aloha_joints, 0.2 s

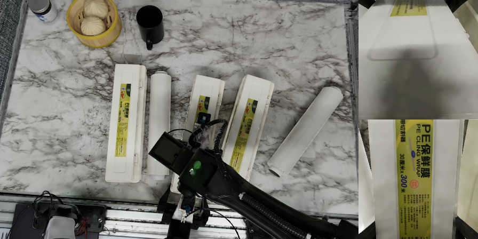R joints 61 99 69 -53 16 68, 206 -40 78, 30 -5 -95, -16 -99 0, 83. L joints -99 115 57 -32 -60 -89, 93 -24 22, 85 -13 -51, -17 -99 -3, 93. Camera 143 -1 780, 21 2 -98, 7 -100 0
[-1.727, 2.011, 0.996, -0.558, -1.043, -1.555, 1.00, 1.056, 1.726, 1.201, -0.926, 0.272, 1.182, 0.89]

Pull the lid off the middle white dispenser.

[-1.701, 2.023, 1.019, -0.553, -1.046, -1.558, 1.00, 1.051, 1.729, 1.202, -0.923, 0.304, 1.173, 0.74]
